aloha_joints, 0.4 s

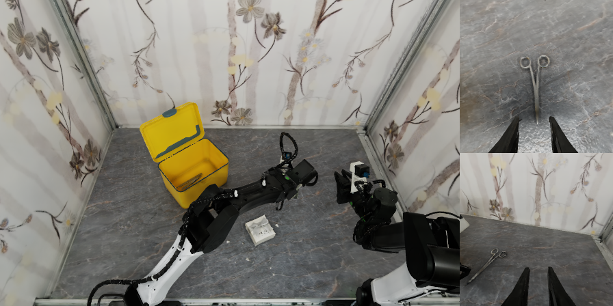R joints -10 88 18 64 -23 -4, 384 -304 146, 97 23 -12, 23 -97 3, 22. L joints -53 139 116 -38 -24 -39, 401 -120 60, 61 -10 -79, -17 -99 0, 36. Camera -137 79 879, 64 -1 -77, -1 -100 1
[-0.932, 2.424, 2.027, -0.670, -0.427, -0.680, 0.38, -0.179, 1.544, 0.308, 1.117, -0.406, -0.078, 0.24]

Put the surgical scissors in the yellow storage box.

[-0.931, 2.437, 2.054, -0.661, -0.451, -0.687, 0.38, -0.179, 1.544, 0.308, 1.117, -0.406, -0.078, 0.23]
